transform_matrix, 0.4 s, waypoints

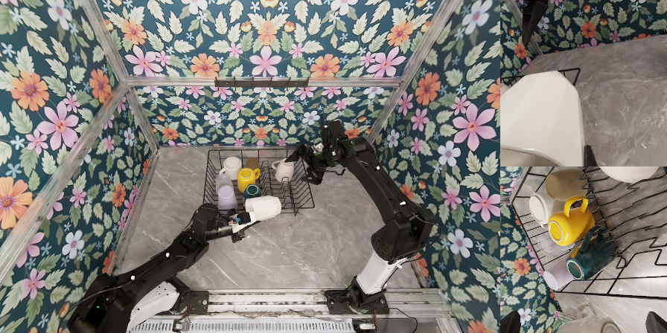R 385 -108 265, 28 59 -76, -39 -65 -65, 93. L 212 41 198, 31 -93 -22, -93 -24 -29, 6. Camera -122 65 899, 63 -1 -77, 0 -100 0
right matrix: 0.879 -0.387 0.278 0.385 -0.474 -0.653 0.590 -0.108 -0.047 -0.651 -0.758 0.265; gripper: 0.093
left matrix: -0.212 -0.927 0.309 0.212 -0.293 -0.241 -0.925 0.041 0.932 -0.287 -0.220 0.198; gripper: 0.006

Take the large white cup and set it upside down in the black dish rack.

right matrix: 0.651 -0.759 0.016 0.292 -0.416 -0.339 0.844 -0.090 -0.635 -0.556 -0.536 0.303
left matrix: -0.517 -0.807 0.286 0.217 -0.133 -0.254 -0.958 0.034 0.846 -0.533 0.024 0.263; gripper: 0.000
